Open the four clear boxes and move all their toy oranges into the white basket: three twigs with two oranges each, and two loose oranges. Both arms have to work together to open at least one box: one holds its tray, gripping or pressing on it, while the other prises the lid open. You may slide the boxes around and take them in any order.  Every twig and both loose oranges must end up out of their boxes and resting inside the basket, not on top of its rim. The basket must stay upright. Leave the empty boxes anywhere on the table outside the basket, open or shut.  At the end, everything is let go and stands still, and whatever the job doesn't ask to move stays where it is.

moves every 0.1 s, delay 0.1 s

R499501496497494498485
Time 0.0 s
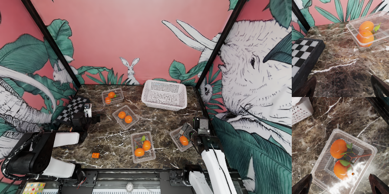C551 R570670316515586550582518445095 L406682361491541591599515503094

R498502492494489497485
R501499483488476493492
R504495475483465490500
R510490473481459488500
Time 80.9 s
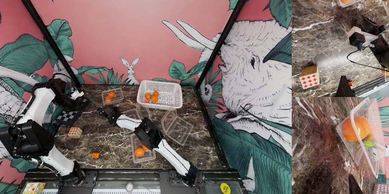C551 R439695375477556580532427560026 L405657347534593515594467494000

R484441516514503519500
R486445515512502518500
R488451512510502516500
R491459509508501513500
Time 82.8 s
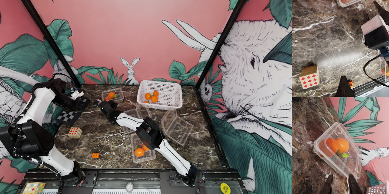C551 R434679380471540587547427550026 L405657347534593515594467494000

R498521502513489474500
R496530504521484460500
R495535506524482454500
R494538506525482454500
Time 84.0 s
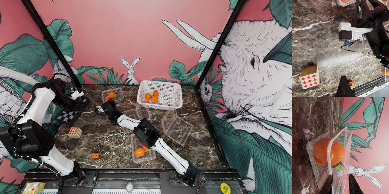C551 R431685389469527591492404526025 L405657347534593515594467494000

R496520501498498494491
R498519501498499495491
R499518501498499495491
R499516501499499496493
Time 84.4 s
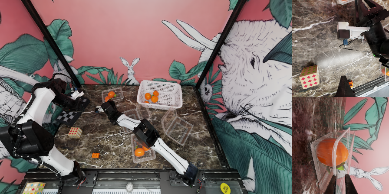C551 R430686390469528591490404527013 L405657347534593515594467494000

R499514501499499497495
R499513501499499497495
R499512500499499497500
R500510500
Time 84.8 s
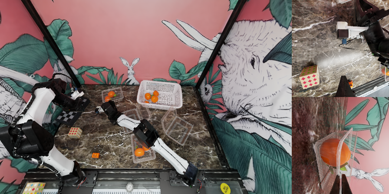C551 R430687390468529590490404527003 L405657347534593515594467494000

R501510499499500497500
R501510499
R501505499499500498506
R501500499
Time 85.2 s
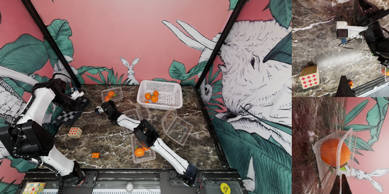C551 R429687391468528590489404526003 L405657347534593515594467494000

R501495499
R501490498
R501491498
R501491499
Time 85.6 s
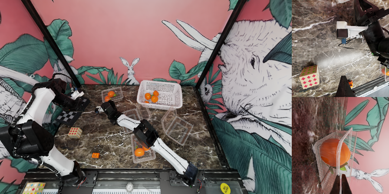C551 R429687391468529590489404526003 L405657347534593515594467494000

R501491499
R501491499
R501491498
R501491499
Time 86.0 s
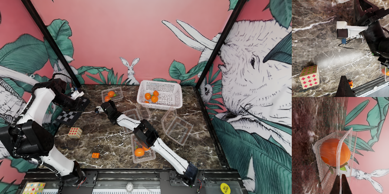C551 R429687391468529590488404527003 L405657347534593515594467494000

R501491499
R501492499
R501492499
R501492499
R500493500
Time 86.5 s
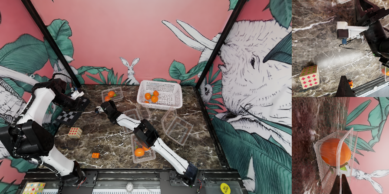C551 R430687390469531590486405528003 L405657347534593515594467494000

R499493500
R499494501
R499494501
R499494501
R499494501
R499494501
R499494501
R499494501
R499494501
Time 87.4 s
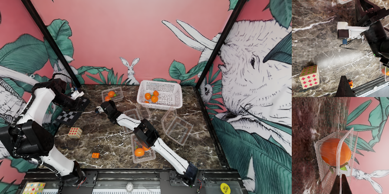C551 R430687390469532590486405528003 L405657347534593515594467494000

R499494501
R500496500501500502490
R501497499
R504501496504500502525
R507504494505500503525
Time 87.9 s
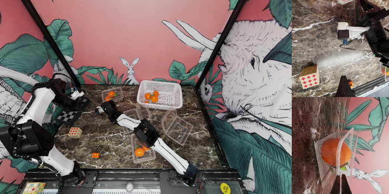C551 R431687390469531590486405528006 L405657347534593515594467494000

R506505494505500503517
R505511495503500501500
R501506500503501501500
R498500503503501502500
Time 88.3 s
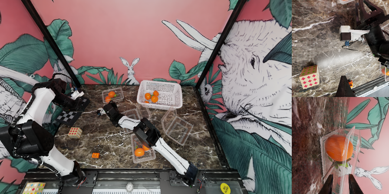C551 R433689388468528591487404525026 L405657347534593515594467494000

R496498508502501502500
R495502512
R495507512
R499524509498501497500
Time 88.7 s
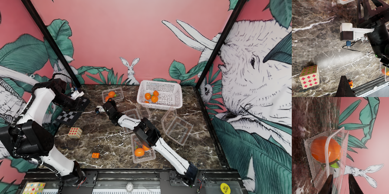C551 R431681390467521592493402520026 L405657347534593515594467494000

R501541503495500493500
R502546500494500492500
R501542499495500493500
R500538499495500494500
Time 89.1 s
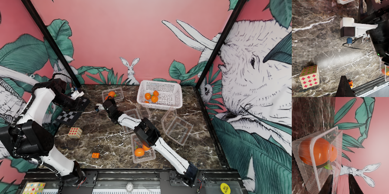C551 R431679392467520592494402519026 L405657347534593515594467494000

R500538499495500494500
R501538499495500494500
R503537497495500494500
R503536497494500494500
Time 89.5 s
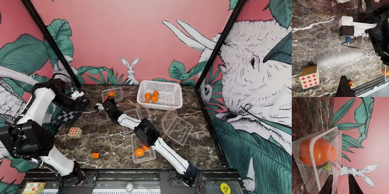C551 R430680393467518593495402518026 L405657347534593515594467494000

R504536497494500493500
R504535497494500493500
R504533496494500493500
R504533496494500493500
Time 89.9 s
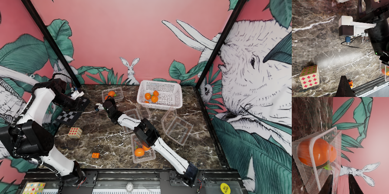C551 R430680393467517593496401517026 L405657347534593515594467494000

R504534496494500493500
R504534496494500493500
R504533496494500493500
R504534496493500492500
R504533496493500492500
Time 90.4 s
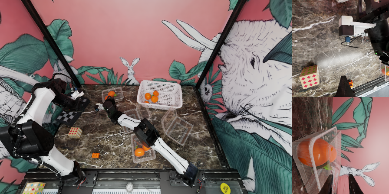C551 R430680393467517593496401516026 L405657347534593515594467494000

R504533496493500492500
R504533496494500492500
R504533496494500492500
R500500500500500500500
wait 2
R500502500
R502501499499501499474
R503499498498501498474
R505495493496502498491
R508490489495503497500
